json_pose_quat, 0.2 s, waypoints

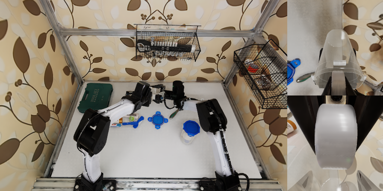R 524 28 129, 28 95 -12, 59 -8 80, 71. L 468 39 171, 72 -34 -60, 61 -8 79, 17. Camera -134 67 885, 64 1 -77, 1 -100 0
{"right": {"position": [0.524, 0.028, 0.129], "rotation": [0.113, -0.332, -0.670, -0.655], "gripper": 0.071}, "left": {"position": [0.468, 0.039, 0.171], "rotation": [0.397, 0.707, 0.548, 0.204], "gripper": 0.017}}

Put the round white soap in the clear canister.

{"right": {"rotation": [0.113, -0.331, -0.669, -0.655], "gripper": 0.061}, "left": {"position": [0.468, 0.040, 0.170], "rotation": [0.395, 0.705, 0.551, 0.208], "gripper": 0.015}}
